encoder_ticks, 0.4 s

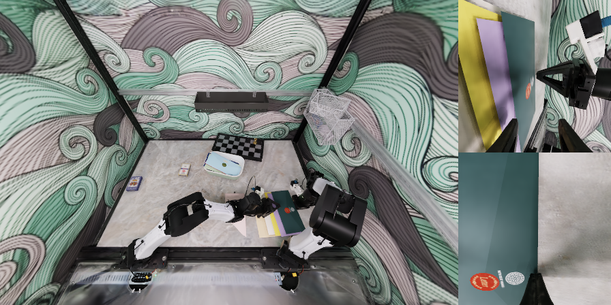R joints -30 97 52 -47 -3 -39, 226 -426 17, -1 6 -100, 15 -99 -6, 0. L joints -67 140 85 34 13 -86, 208 -298 53, 14 -93 -34, 6 -33 94, 44. Camera -59 -63 801, 65 0 -76, 0 -100 0
1705,3156,2637,1510,2019,1608,0,1287,3641,3019,2437,2193,1074,44

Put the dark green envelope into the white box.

1652,3227,2673,1441,1916,1525,0,1287,3663,3053,2415,2199,1073,45
